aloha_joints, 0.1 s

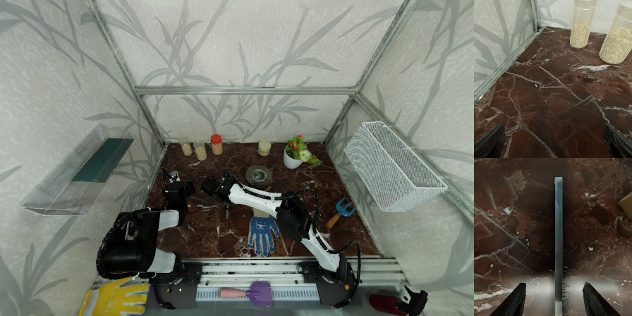R joints 61 138 118 -59 20 59, 306 110 49, 39 -2 -92, -2 -100 1, 57. L joints 1 87 21 39 -21 -8, 369 361 83, 83 34 -44, 37 -93 -3, 94. Camera -50 61 798, 64 0 -77, -1 -100 0
[0.025, 1.527, 0.371, 0.675, -0.371, -0.141, 1.00, 1.061, 2.407, 2.063, -1.029, 0.356, 1.029, 0.60]

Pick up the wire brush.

[0.025, 1.527, 0.371, 0.675, -0.371, -0.141, 1.00, 1.036, 2.436, 2.028, -0.951, 0.349, 0.998, 0.60]
